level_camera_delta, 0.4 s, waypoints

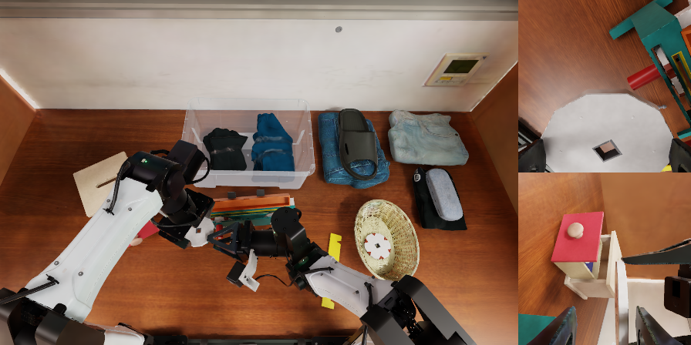R -94 654 168, -97 21 8, -20 -97 12, 34. L -139 641 195, 15 98 -9, 48 1 88, 73. Camera 820, 1 88 47, 100 -1 0

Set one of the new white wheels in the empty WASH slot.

R497491509501503501501 L500500500500500500492
